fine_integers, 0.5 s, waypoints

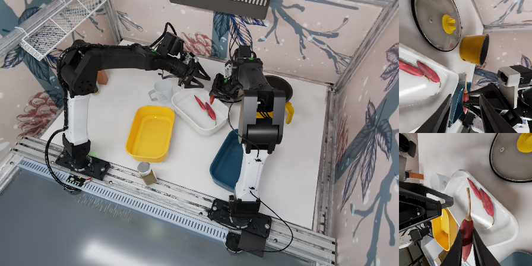R 379 -86 151, 12 61 -79, 21 -79 -58, 18. L 418 -34 166, 22 -83 -52, 16 -50 85, 46. Camera -252 -246 842, 53 18 -83, 33 -94 0
37921,-8581,15085,-24820,-2132,-2352,1815,41766,-3361,16558,20998,3028,1374,4602

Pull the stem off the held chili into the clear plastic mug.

37722,-8645,15232,-24829,-2263,-2348,1558,42779,-7661,14016,20968,3059,1397,4602
